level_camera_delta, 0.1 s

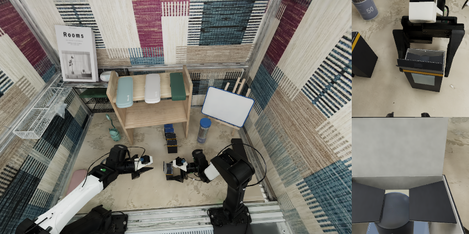R -30 839 304, -97 25 -4, -4 0 100, 78. L -132 735 292, 79 55 27, 22 16 -96, 22. Camera 900, 0 77 64, 100 0 0

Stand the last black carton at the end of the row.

R500501499500500500501 L502502500499501500499
